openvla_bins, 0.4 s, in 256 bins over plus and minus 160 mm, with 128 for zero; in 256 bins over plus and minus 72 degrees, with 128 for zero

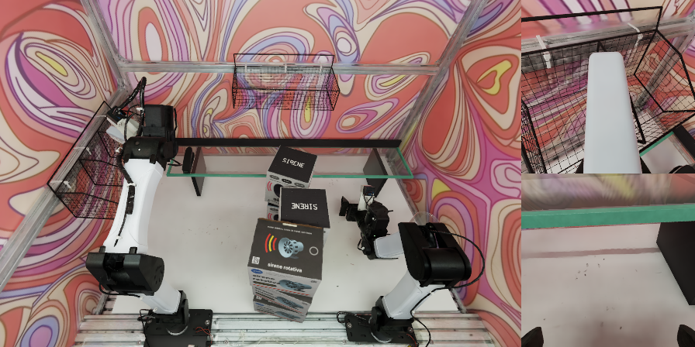R 366 102 965, 3 -53 85, 100 6 0, 92. L -363 -86 714, -75 -13 65, 50 -75 43, 24. Camera 881, 0 -66 -75

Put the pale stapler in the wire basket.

128 128 128 128 128 128 255 113 137 148 117 141 108 38
